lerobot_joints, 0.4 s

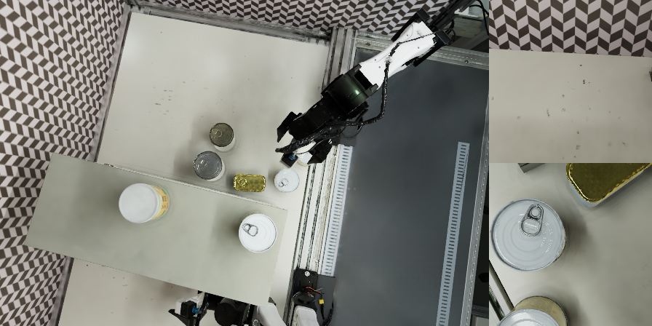R joints 49 51 57 -68 -6 -12, 125 -139 196, 22 41 -89, 89 -46 0, 95. L joints -2 91 14 68 -6 -1, 379 316 120, 98 9 -16, 9 -100 0, 95. Camera 232 4 1038, 3 -9 -100, -98 -18 -1
{"right_j1.pos": 48.7, "right_j2.pos": 51.4, "right_j3.pos": 57.1, "right_j4.pos": -67.8, "right_j5.pos": -5.8, "right_j6.pos": -12.4, "right_grip.pos": 100, "left_j1.pos": -1.6, "left_j2.pos": 91.1, "left_j3.pos": 14.5, "left_j4.pos": 68.3, "left_j5.pos": -6.1, "left_j6.pos": -0.8, "left_grip.pos": 100}

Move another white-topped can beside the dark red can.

{"right_j1.pos": 56.3, "right_j2.pos": 47.7, "right_j3.pos": 49.7, "right_j4.pos": -72.7, "right_j5.pos": -1.9, "right_j6.pos": -6.9, "right_grip.pos": 100, "left_j1.pos": -1.6, "left_j2.pos": 91.1, "left_j3.pos": 14.5, "left_j4.pos": 68.3, "left_j5.pos": -6.1, "left_j6.pos": -0.8, "left_grip.pos": 100}
